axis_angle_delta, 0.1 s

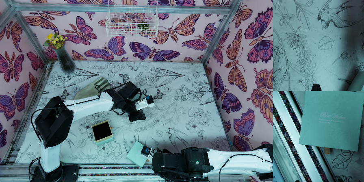R 32 -151 92, 17 41 -90, 90 -43 -3, 41. L 246 -110 98, -15 -65 -75, -93 -17 33, 0. Camera -93 -48 851, 56 -3 -83, -1 -100 3

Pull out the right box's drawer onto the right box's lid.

right position: 0.6 -0.5 -0.1; rotation: -0.09 -0.68 -0.73 2.6; gripper: 4.2
left position: -0.7 -1.0 0.2; rotation: -0.55 0.51 -0.66 2.1
